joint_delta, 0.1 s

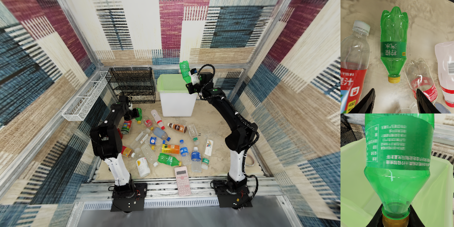R joints 20 121 127 -27 -5 -4, 582 -88 332, 84 39 -38, 43 -90 1, 29. L joints 7 115 97 -48 10 -10, 479 334 113, 40 -11 -91, 20 -96 20, 57. Camera -44 56 795, 62 -1 -78, -3 -100 -1

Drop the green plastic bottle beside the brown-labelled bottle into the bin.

R491504515537498511471 L500500500500500500499
